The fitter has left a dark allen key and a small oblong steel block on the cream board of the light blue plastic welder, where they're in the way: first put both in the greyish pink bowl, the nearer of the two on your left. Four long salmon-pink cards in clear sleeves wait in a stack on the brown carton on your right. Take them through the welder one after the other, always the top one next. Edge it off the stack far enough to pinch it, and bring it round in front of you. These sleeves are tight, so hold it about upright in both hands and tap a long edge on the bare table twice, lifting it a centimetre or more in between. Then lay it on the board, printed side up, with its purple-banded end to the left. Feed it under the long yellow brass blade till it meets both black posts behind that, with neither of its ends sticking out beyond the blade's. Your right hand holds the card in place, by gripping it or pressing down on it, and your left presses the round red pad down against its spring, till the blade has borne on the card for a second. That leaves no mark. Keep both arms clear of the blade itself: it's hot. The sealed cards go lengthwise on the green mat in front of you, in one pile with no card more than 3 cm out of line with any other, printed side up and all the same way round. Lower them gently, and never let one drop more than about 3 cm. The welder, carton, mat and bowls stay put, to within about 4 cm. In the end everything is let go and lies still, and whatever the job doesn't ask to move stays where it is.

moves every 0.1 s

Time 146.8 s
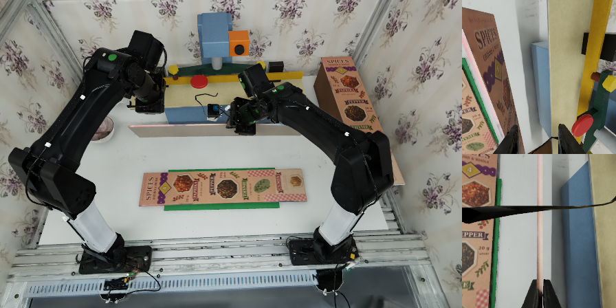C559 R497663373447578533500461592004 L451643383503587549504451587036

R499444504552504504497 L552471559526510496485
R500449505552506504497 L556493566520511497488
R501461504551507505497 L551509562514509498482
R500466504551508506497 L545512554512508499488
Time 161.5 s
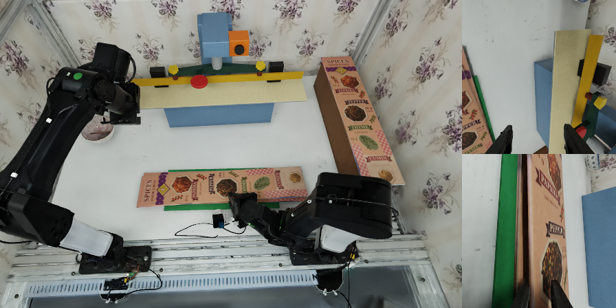C559 R499704333444549567501419559018 L434643374499586551497449586048

R498502502
R498502502
R498502502
R498501502
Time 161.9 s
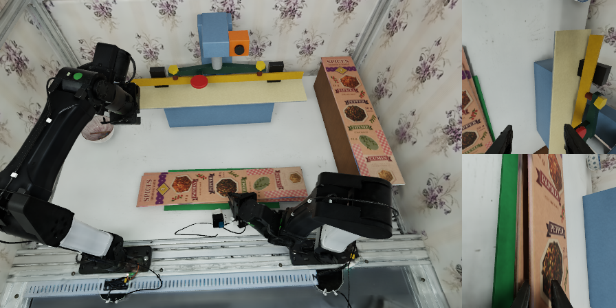C559 R498704333444549567500420559018 L434643374499586551497449586048

R498501501
hold
hold
hold
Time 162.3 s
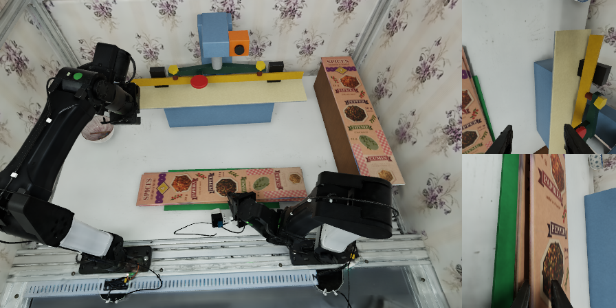C559 R498704333445550567499420560018 L434643374499586551497449586048

hold
hold
hold
R501499500500501500505
R502498500499502500505
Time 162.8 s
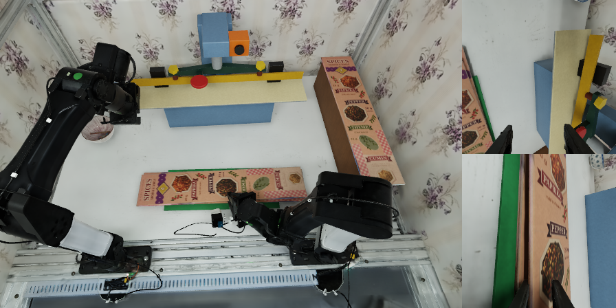C559 R498704333445551567499420560022 L434643374499586551497449586048

R502498497499503500509
R503499494500504500507
R504502488500504499500
R505505482500503498500
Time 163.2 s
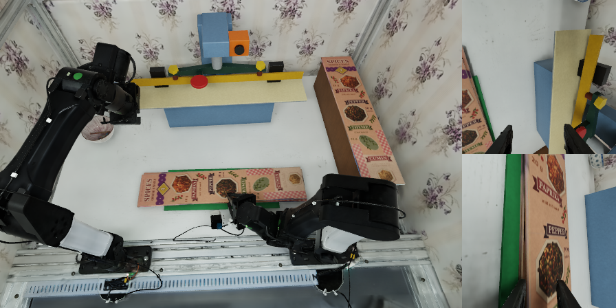C559 R498704330445551567500421561029 L434643374499586551497449586048

R507503482500503496500
R510502483500503494500
R519496491500507492500
R527491497500509491500
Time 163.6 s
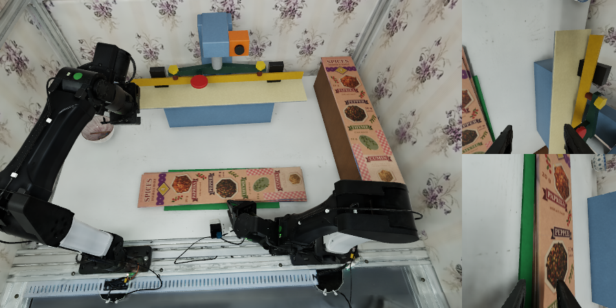C559 R498701325447552566500421562029 L434643374499586551497449586048

R535480502501513492500
R540475503502515491500
R546469511501519493511
R552467520501522495511
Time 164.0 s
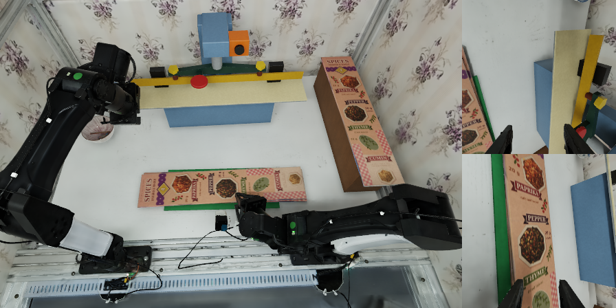C559 R504690325452551571508422562034 L434643374499586551497449586048

R558470534501526497516
R561473543501529498511
R562478550501531499517
R559478552501530501511
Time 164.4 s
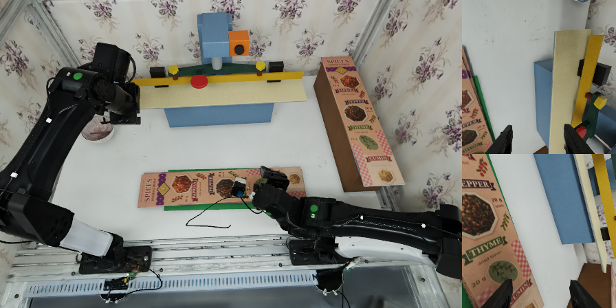C559 R523677340477548585535423553058 L434643374499586551497449586048

R559480555501531502516
R556480556501530503511
R555482556501531504517
R553484558501531505511
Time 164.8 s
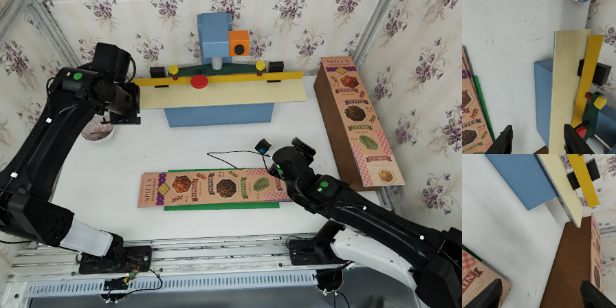C559 R545670359511547588557425533079 L434643374499586551497449586048

R553489558501533505514
R554491558502535506509
R553495557503536507505
R554498556503539506500
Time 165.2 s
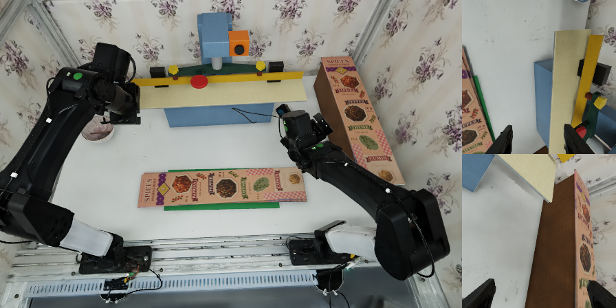C559 R562669378541551576568428512089 L434643374499586551497449586048

R553503554502539505500
R553507550501538504500
R554511542501533503500
R554515535500530502500
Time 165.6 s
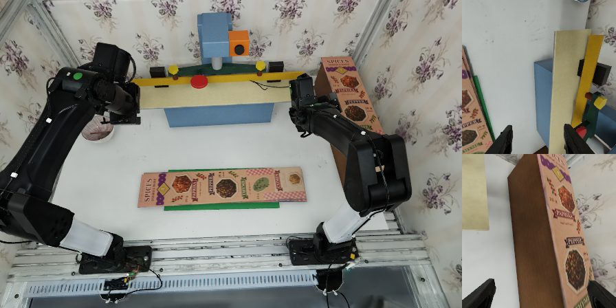C559 R577670398562553558572433483089 L434643374499586551497449586048

R548519520499521501500
R541520509498514500500
R529520497497509498500
R519517497497506498500
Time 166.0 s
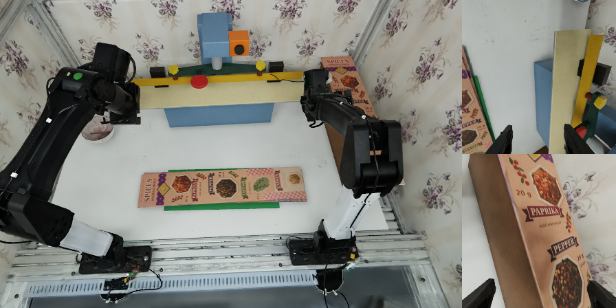C559 R590673402570554547570435472089 L434643374499586551497449586048

R509515499497503498500
R505514499497502498500
R503512499497502498500
R502511499497501498500
R502512499497501498500
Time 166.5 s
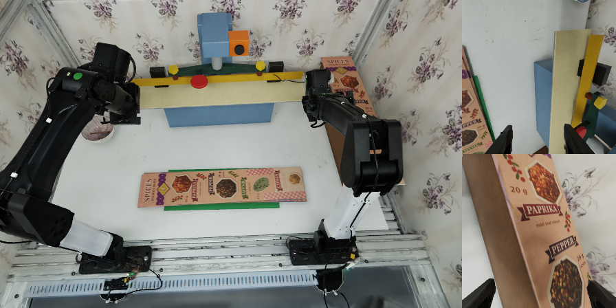C559 R591674402570554547570435471089 L434643374499586551497449586048

R502511499497501498500
R502510499497501498500
R501506498
R501502498
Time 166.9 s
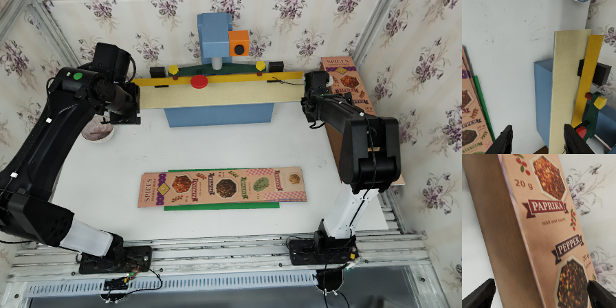C559 R592676402571555545569433472089 L434643374499586551497449586048

R501501498
R501501498
R500501498
R500501499
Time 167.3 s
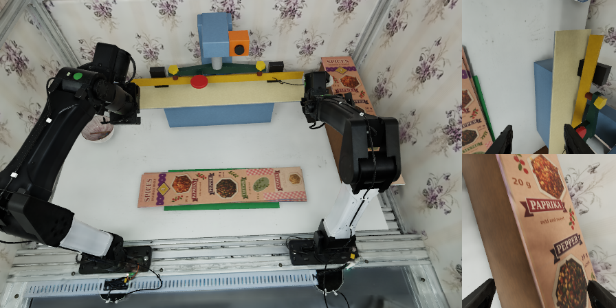C559 R592676402572554544568433472089 L434643374499586551497449586048

hold
hold
R501501501501499500500
R502501502
R505504503
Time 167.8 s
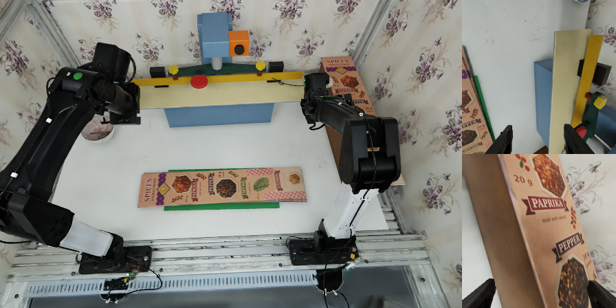C559 R592677402572554545568433472089 L434643374499586551497449586048

R508504505502499500500
R510511504
R510517504
R505522503
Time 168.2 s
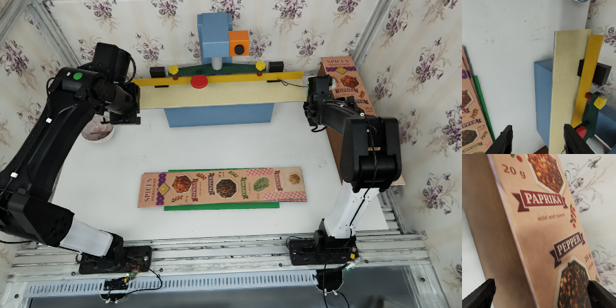C559 R596680401573552544567432470089 L434643374499586551497449586048

R501524502499498502500
R498516503
R497513503499498503500
R495514501497498503500
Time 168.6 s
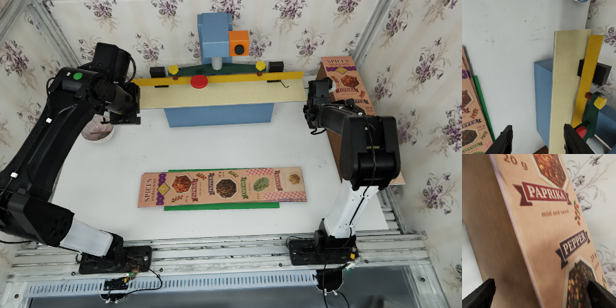C559 R597682402574550545566431469090 L434643374499586551497449586048

R493514499497498503500
R489514499497499503500
R486514497497499504500
R481514497496499504500
R476514497496499504500
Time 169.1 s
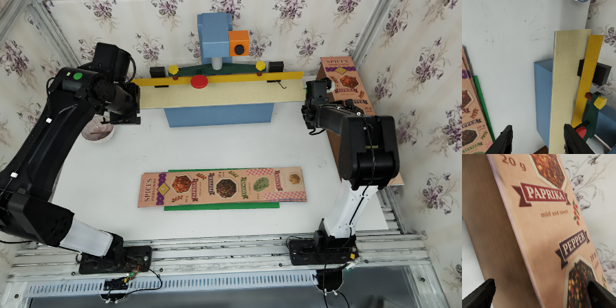C559 R596682401575550544565432467090 L434643374499586551497449586048

R475514498496498504500
R475514500496497504500
R479514500495497505500
R481514501495497505500
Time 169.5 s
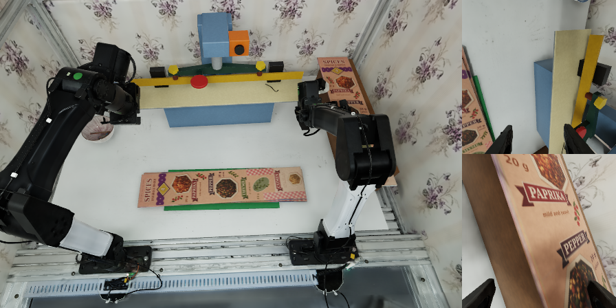C559 R591682401575549544564431467090 L434643374499586551497449586048

R484512500495497505500
R486510499494496505500
R488504499494496505500
R489498499495496505500
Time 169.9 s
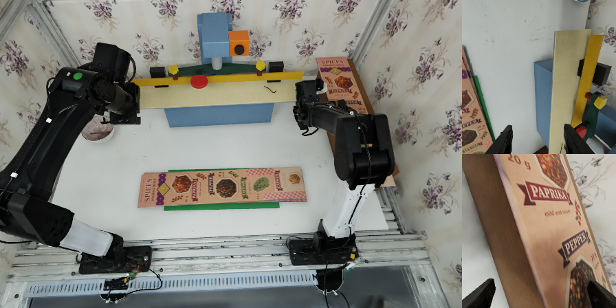C559 R590682400575550543564430469090 L434643374499586551497449586048

R490491500496497505500
R490485501498497505500
R491482503500497505500
R492479505503498505500
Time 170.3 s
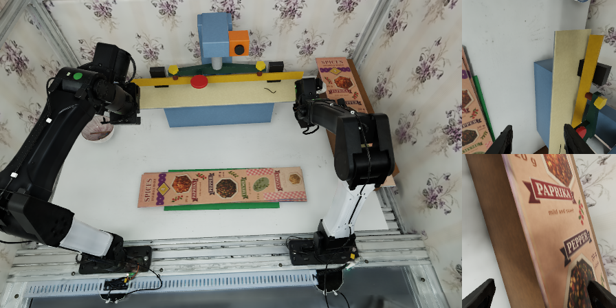C559 R589682400574553541565429473090 L434643374499586551497449586048

R492480505504498504500
R493481505505498504500
R493482505505498504500
R493483505504498504500
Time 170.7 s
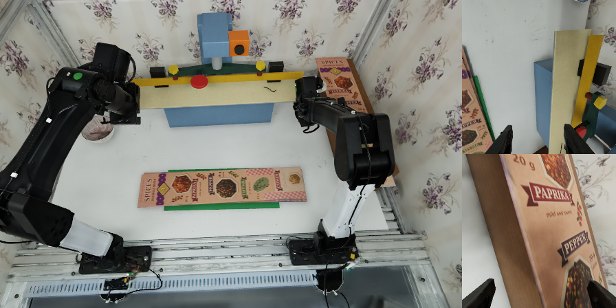C559 R589681400574553541566430473090 L434643374499586551497449586048

R493484504504498503500
R493483505504498503500
R494485504504499503500
R496490503503499502500
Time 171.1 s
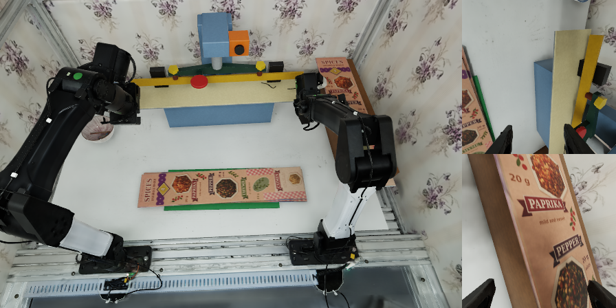C559 R587677401572554544567432472090 L434643374499586551497449586048

R499498501
R500503499
R500504499
R500504499
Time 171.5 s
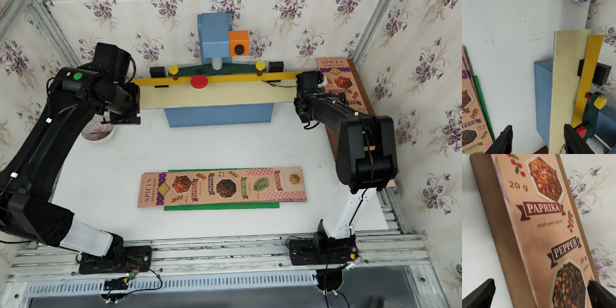C559 R587676402571554545568433471090 L434643374499586551497449586048

R501503499
R501503499
R501503499
R500503499
R500503499
R500503499
R503498500499499493500
R505493500498499486500
R505488499497497476500
R504483500496497469500
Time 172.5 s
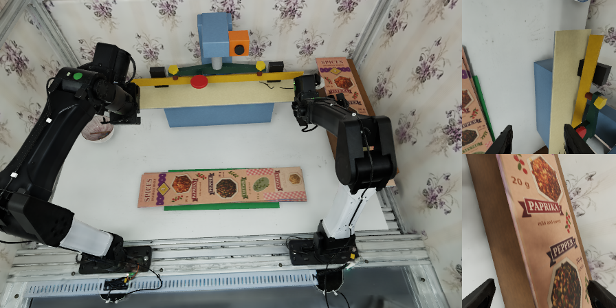C559 R587676401576547545561424476090 L434643374499586551497449586048

R503482497495496465500
R503479496495497464500
R504481495496498467500
R504480496497498471500
